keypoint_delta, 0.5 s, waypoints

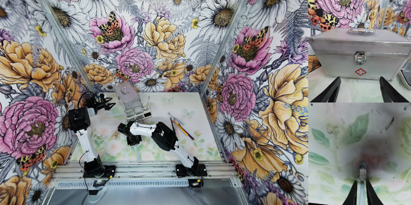R -139 889 335, 3 100 -5, 96 -1 29, 18. L -376 795 689, 81 13 57, 58 -2 -81, 74. Camera 902, 0 76 65, 100 0 0

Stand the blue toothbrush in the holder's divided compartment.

R500501501503500501495500498 L502501501503499494499499502
